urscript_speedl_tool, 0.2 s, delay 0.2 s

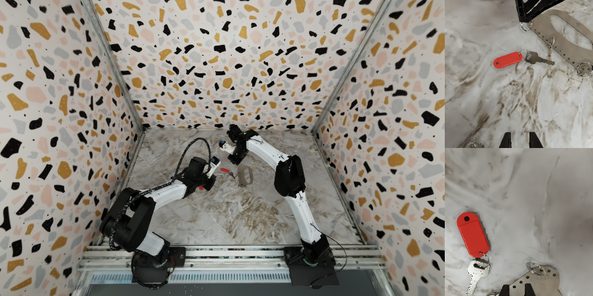R 85 810 588, -15 97 18, 59 -5 80, 12. L -25 780 473, 48 68 55, 76 0 -65, 15. Camera 874, 2 76 64, 100 -3 0

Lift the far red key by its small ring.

speedl(in_tool([0.000, -0.026, 0.011, 0.04, -0.09, -0.05]), a=5) # right
rq_move(225) # right
speedl(in_tool([-0.004, 0.000, 0.002, -0.02, -0.02, 0.00]), a=5) # left
rq_move(218) # left
